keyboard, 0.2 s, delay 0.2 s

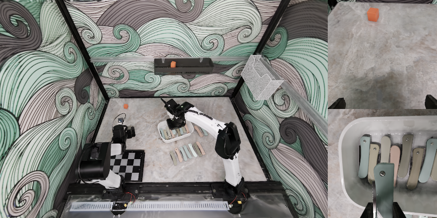R 51 748 470, -18 97 17, 93 12 35, 23. L -278 813 502, -10 52 85, 99 -1 12, 93. Camera 876, -1 76 64, 100 1 0

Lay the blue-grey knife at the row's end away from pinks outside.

R> a3 r1 s18 l1 x23
